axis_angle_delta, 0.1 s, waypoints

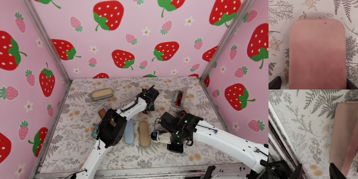R 159 -142 112, -1 -1 -100, 96 -27 -1, 41. L 461 -27 23, 47 1 -88, -3 -100 -2, 89. Camera -43 74 805, 65 -4 -76, -4 -100 2

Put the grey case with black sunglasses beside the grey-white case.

right position: -0.1 -0.1 0.0; rotation: -0.50 -0.80 0.33 0.4; gripper: 4.1
left position: 0.1 -0.1 0.0; rotation: -0.72 -0.69 0.08 0.5; gripper: 8.9
